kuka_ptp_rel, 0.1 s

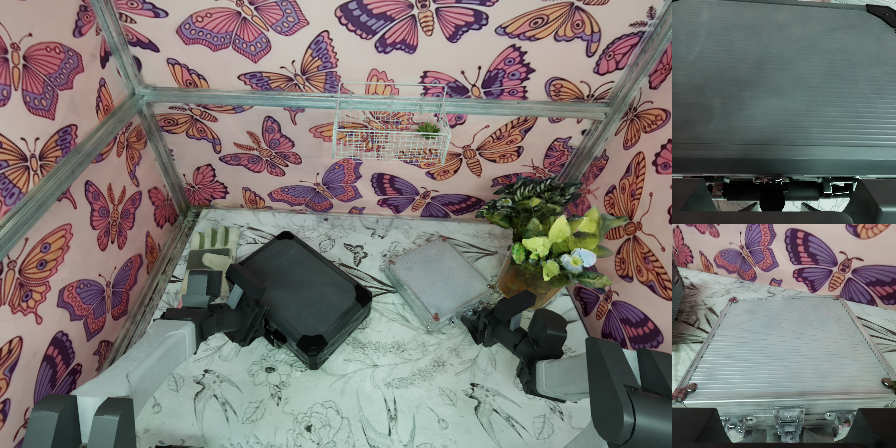R joints -11 98 24 51 -40 -14, 373 -272 36, 81 50 -30, 51 -86 -3, 32. L joints 0 75 40 -18 28 29, 298 242 68, 53 -47 -70, -64 -77 4, 37. Camera -82 47 822, 69 3 -72, 5 -100 2

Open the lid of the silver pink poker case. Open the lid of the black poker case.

R: PTP_REL {A1 0.00, A2 0.00, A3 0.01, A4 -0.07, A5 0.05, A6 0.02}
R: GRIP(32.8)
L: PTP_REL {A1 0.01, A2 -0.04, A3 0.07, A4 -0.09, A5 -0.02, A6 0.01}
L: GRIP(36.9)
